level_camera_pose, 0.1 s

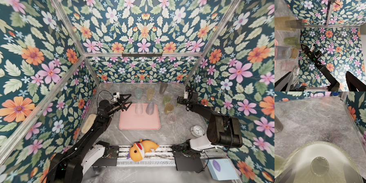R 447 697 463, 14 69 71, 98 0 -19, 81. L -55 514 342, 82 2 57, 1 -100 2, 92. Camera 803, 0 78 63, 100 0 0
R612674366514569571598500481081 L486628336582502557501400502092

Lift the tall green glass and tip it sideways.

R610670364511574566598502480065 L486629336582502557501400502093
